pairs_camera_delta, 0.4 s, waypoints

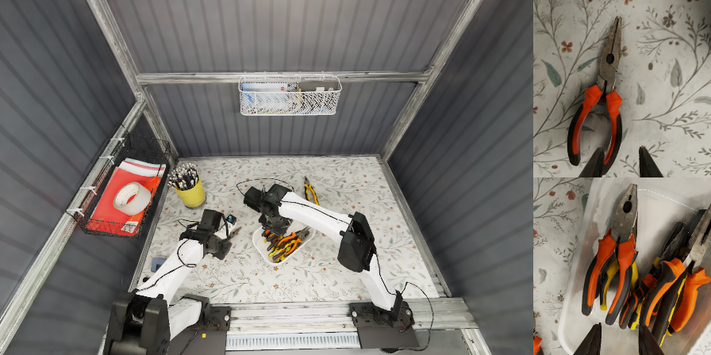R 37 195 832, 9 52 85, 83 43 -35, 29. L -170 266 841, 12 36 92, 86 43 -28, 26. Camera 884, -1 -62 -78

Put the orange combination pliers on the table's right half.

R: position x=+8 y=-5 z=-2 rotation rx=+1.0 ry=+1.8 rz=-0.1 grip=+1 | L: position x=-4 y=-13 z=-32 rotation rx=-2.1 ry=-0.8 rz=+0.0 grip=+1
